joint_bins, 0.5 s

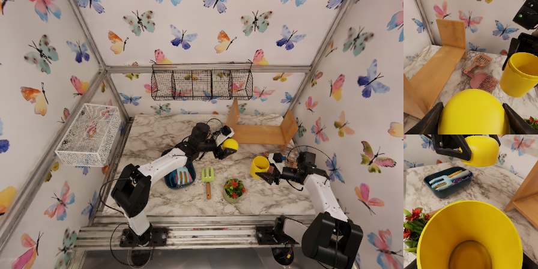R joints -20 66 43 -48 -69 -73, 244 -226 203, 43 84 -33, 89 -45 2, 71. L joints -40 100 76 3 34 13, 331 -92 257, 23 -92 -31, -97 -24 -1, 72. Camera -110 51 902, 62 -1 -79, -1 -100 0

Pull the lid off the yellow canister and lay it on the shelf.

115 147 92 162 127 105 81 110 154 142 145 77 108 85
